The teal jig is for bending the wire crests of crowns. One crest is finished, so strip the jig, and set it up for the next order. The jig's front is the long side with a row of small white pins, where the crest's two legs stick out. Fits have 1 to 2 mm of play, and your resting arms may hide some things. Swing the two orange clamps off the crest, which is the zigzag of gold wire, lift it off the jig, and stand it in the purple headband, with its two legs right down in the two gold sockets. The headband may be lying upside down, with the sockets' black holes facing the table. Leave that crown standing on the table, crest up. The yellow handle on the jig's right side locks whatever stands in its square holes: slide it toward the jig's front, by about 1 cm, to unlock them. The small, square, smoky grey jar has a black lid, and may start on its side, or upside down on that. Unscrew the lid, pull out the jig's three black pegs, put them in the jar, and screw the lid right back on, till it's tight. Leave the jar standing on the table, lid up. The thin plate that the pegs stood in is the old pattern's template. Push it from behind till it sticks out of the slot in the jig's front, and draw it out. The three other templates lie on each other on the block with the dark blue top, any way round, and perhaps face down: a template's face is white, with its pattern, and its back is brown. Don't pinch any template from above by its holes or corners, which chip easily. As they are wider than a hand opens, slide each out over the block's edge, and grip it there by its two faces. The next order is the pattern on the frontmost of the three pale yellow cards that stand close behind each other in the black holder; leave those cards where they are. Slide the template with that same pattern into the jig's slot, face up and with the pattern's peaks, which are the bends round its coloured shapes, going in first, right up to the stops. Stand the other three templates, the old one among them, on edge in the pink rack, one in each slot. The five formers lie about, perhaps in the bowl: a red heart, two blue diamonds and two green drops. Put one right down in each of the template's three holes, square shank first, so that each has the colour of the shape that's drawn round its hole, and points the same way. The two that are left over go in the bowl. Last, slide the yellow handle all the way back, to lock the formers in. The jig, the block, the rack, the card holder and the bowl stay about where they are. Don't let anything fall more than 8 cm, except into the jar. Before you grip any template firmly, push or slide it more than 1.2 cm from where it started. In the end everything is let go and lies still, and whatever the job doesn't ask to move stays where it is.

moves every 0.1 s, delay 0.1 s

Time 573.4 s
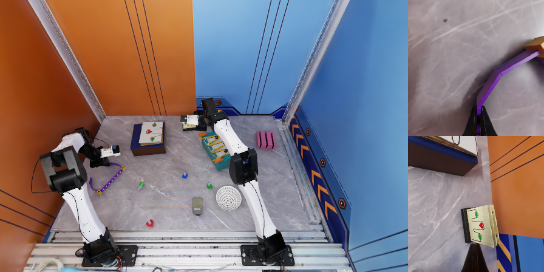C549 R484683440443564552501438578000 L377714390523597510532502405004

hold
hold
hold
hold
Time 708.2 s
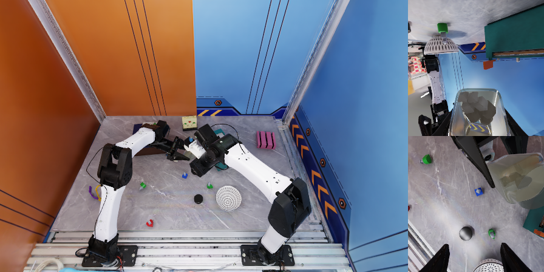C549 R495673359467593518563507577059 L488681385593525472531490594045

R508535478492497478500
R509526485494499483500
R508529485494499484500
R508532484494499484500
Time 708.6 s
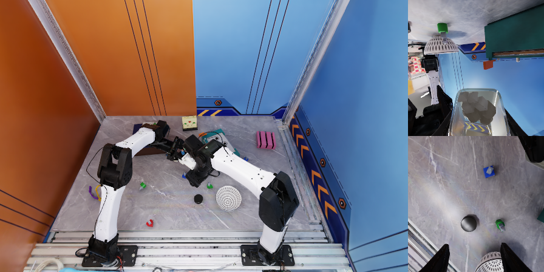C549 R494683353481598510560503580059 L488681385593525472531490594045

R507536482494498484500
R509537482493498484500
R510532486495499486500
R510525490497500489500
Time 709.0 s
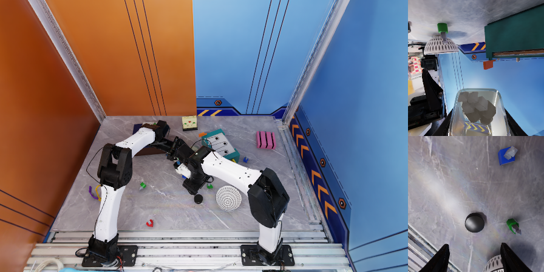C549 R492694348491600503557502582059 L488681385593525472531490594045

R510521492497500490500
R509516494498500492500
R510514496498500492500
R511513495498500493500
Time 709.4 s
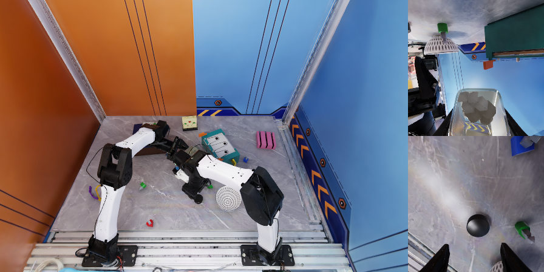C549 R492699346495600501556502583059 L488681385593525472531490594045

R512513495498501493500
R513513495498501492500
R513513495498501492500
R512512495499500493500
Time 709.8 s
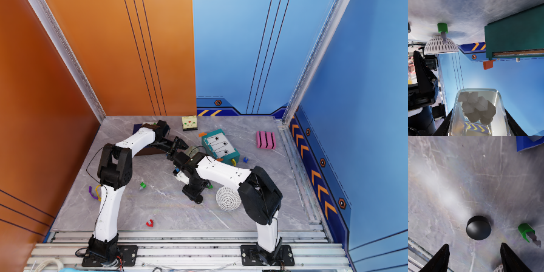C549 R492701346496600500556502583059 L488681385593525472531490594045

R513509495499500493500
R512506496499500493500
R511504498499501494500
R511504498499501494500
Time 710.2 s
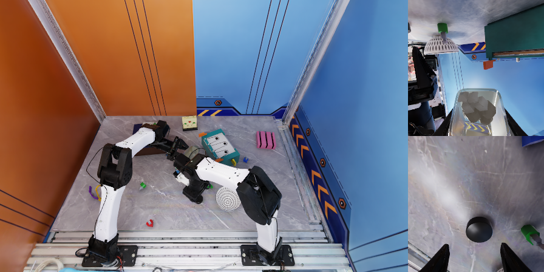C549 R493703345497600500556502583060 L488681385593525472531490594045

R511503497499501494500
R511504497499501494500
R510503497499500494500
R508503497499500495500
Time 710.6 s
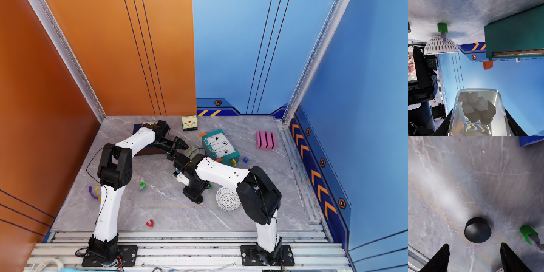C549 R493703346498600501556500583060 L488681385593525472531490594045

R506501497499500497500
R503500498
R501499498
R501499499
